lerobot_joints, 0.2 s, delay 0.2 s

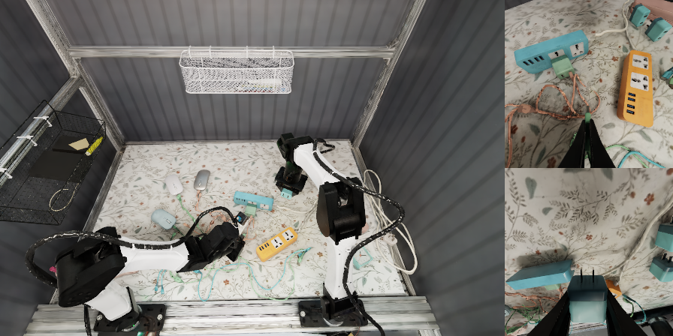R joints 14 118 102 -73 -1 42, 385 -203 111, 0 3 -100, -46 -89 -3, 41. L joints -61 94 41 8 -14 -13, 230 -25 60, 54 -48 -69, -67 -74 0, 7. Camera -124 -63 885, 63 -1 -78, -2 -100 0
{"right_j1.pos": 13.9, "right_j2.pos": 117.6, "right_j3.pos": 102.3, "right_j4.pos": -73.5, "right_j5.pos": -1.2, "right_j6.pos": 41.9, "right_grip.pos": 42, "left_j1.pos": -60.5, "left_j2.pos": 93.9, "left_j3.pos": 40.9, "left_j4.pos": 8.4, "left_j5.pos": -13.8, "left_j6.pos": -13.3, "left_grip.pos": 7}

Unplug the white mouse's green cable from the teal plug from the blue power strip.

{"right_j1.pos": 5.9, "right_j2.pos": 119.4, "right_j3.pos": 103.5, "right_j4.pos": -66.3, "right_j5.pos": 2.2, "right_j6.pos": 22.0, "right_grip.pos": 0, "left_j1.pos": -60.1, "left_j2.pos": 97.6, "left_j3.pos": 37.5, "left_j4.pos": 17.3, "left_j5.pos": -13.6, "left_j6.pos": -12.8, "left_grip.pos": 0}
